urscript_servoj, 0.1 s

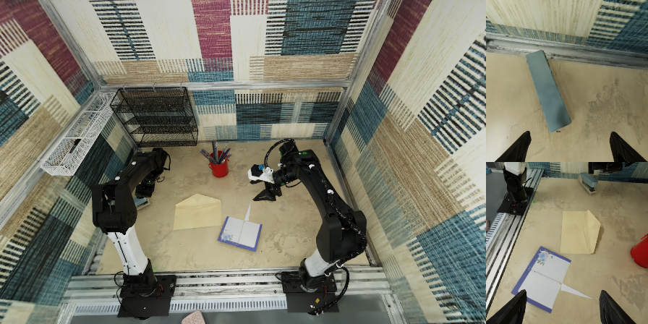R joints 12 90 84 -74 -53 -78, 268 -111 241, -7 81 -58, 100 8 0, 69. L joints -2 113 90 -69 -40 -100, 369 399 114, -1 64 -76, 99 11 7, 77. Camera -132 -74 906, 63 1 -78, -2 -100 -2
servoj([0.2173, 1.5683, 1.4679, -1.2903, -0.9307, -1.3677]) # right
rq_move(65) # right
servoj([-0.0344, 1.9669, 1.5700, -1.2016, -0.6925, -1.7461]) # left
rq_move(42) # left

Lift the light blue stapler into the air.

rq_move(62) # right
servoj([0.0118, 2.0993, 1.6935, -1.3666, -0.6588, -1.9066]) # left
rq_move(39) # left
